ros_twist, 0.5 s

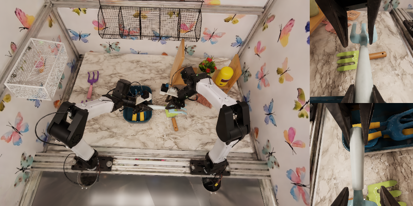R 289 -77 143, -15 65 -74, 98 -1 -21, 46. L 277 18 127, 1 -90 -43, -100 -2 2, 26. Camera -126 -6 914, 48 0 -88, 3 -100 2

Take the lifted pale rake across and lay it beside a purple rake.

right_twist: {linear: {x: 0.023, y: -0.112, z: 0.001}, angular: {x: -0.12, y: -0.10, z: -0.17}}
right_gripper: {position: 0.046}
left_twist: {linear: {x: 0.028, y: 0.123, z: -0.001}, angular: {x: 0.01, y: 0.01, z: 0.30}}
left_gripper: {position: 0.015}
